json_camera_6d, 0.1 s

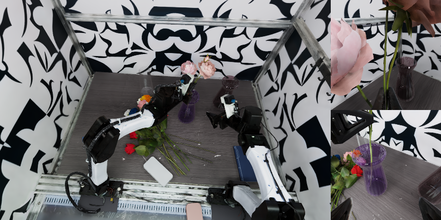R 237 -1 820, -48 -46 74, 85 -44 28, 91. L 132 -120 825, 74 -57 36, 67 67 -32, 4. Camera 928, 1 -54 -84
{"right": {"position": [0.237, -0.001, 0.820], "rotation": [-0.193, -0.771, -0.607, 0.855, -0.436, 0.281], "gripper": 0.091}, "left": {"position": [0.132, -0.120, 0.825], "rotation": [0.055, -0.475, -0.878, 0.673, 0.667, -0.320], "gripper": 0.004}}

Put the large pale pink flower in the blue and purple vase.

{"right": {"position": [0.237, -0.001, 0.820], "rotation": [-0.194, -0.770, -0.608, 0.855, -0.437, 0.280], "gripper": 0.091}, "left": {"position": [0.125, -0.118, 0.817], "rotation": [-0.046, -0.433, -0.900, 0.675, 0.651, -0.347], "gripper": 0.000}}
